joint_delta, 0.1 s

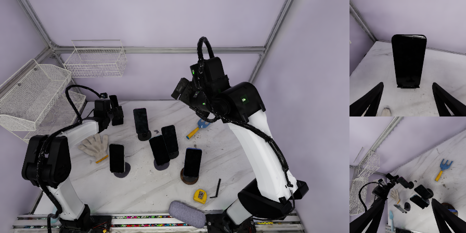R joints 32 94 131 -75 10 53, 338 -115 420, 73 28 -62, -16 -81 -56, 92. L joints -6 109 74 -2 -16 -9, 531 293 130, 79 19 -58, 22 -98 -2, 92. Camera -57 -62 795, 64 -1 -77, -1 -100 1

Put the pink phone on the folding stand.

R500500500500500500501 L490425557383497493501
